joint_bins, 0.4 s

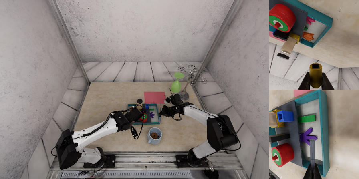R joints 16 89 53 -28 -25 30, 317 -139 85, 26 51 -82, -5 -84 -54, 5. L joints -56 74 58 -48 -31 107, 240 115 169, 64 -1 -77, -33 90 -28, 16. Camera -144 76 886, 67 0 -74, 0 -100 0

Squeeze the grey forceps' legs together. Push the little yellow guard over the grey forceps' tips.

147 133 123 161 105 106 0 96 123 125 126 99 129 0
